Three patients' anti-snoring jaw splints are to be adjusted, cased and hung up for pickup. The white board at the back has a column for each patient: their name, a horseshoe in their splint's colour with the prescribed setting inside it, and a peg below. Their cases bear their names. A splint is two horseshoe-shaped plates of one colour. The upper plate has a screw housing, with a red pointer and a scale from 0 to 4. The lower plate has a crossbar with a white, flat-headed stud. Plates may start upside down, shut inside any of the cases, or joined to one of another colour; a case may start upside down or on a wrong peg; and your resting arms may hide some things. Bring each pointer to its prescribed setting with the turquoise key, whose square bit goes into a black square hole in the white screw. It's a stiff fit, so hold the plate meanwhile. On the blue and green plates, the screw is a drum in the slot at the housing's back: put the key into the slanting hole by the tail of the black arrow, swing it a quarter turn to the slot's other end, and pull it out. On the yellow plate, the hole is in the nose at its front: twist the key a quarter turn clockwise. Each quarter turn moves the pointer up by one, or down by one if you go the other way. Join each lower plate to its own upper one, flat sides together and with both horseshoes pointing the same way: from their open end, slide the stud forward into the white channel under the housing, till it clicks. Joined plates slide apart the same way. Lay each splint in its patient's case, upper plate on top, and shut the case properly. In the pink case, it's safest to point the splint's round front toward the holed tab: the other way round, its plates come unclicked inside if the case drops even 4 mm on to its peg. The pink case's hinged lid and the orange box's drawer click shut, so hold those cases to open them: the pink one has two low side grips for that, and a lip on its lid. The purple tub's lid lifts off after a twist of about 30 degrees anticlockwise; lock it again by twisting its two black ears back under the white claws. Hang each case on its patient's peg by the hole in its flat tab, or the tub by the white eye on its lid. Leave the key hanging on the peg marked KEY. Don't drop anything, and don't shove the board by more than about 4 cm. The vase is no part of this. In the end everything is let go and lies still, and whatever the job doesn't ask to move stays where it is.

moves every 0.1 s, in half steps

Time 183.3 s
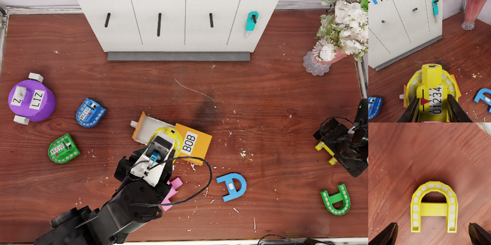C576 R607705283514599510566499425089 L492652274539551577586509451033

R507522506
R507522506
R505524503
R504522501
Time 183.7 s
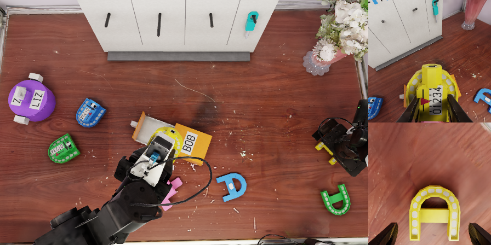C576 R608707284514598511566499425089 L492652274539551577586509451033

R503520503
R503516503
R504514501
R502512499
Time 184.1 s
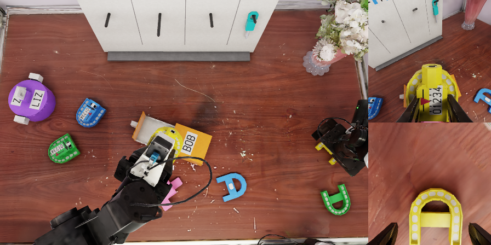C576 R608709284514598511566499425089 L492652274539551577586509451033

R502510499
R500510498
R500510498
R500508498498500501460
